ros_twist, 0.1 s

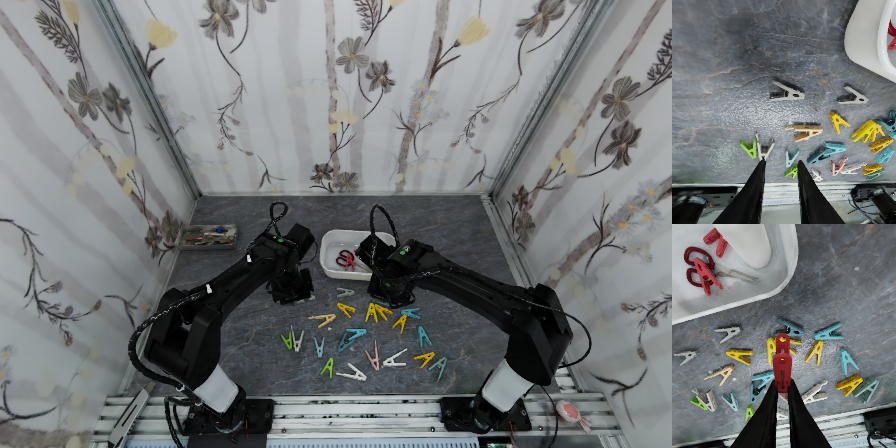R 257 -81 126, 21 -1 -98, -33 -94 -6, 11. L 257 150 105, 0 -14 -99, 24 -96 14, 31. Camera -127 56 891, 64 -1 -77, -1 -100 0

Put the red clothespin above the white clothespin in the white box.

right_twist: {linear: {x: 0.114, y: 0.085, z: -0.008}, angular: {x: 0.04, y: -0.07, z: 0.20}}
right_gripper: {position: 0.000}
left_twist: {linear: {x: -0.082, y: 0.069, z: -0.005}, angular: {x: 0.06, y: 0.18, z: 0.39}}
left_gripper: {position: 0.030}
